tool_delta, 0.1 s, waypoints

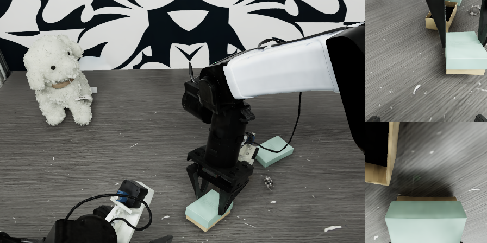R 34 526 376, -17 95 -27, 75 -6 -66, 50. L -79 509 311, 51 47 72, 80 5 -60, 75. Camera 570, -3 66 75, 100 4 0

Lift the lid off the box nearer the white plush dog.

R498493495504499501497 L495532524490506501501
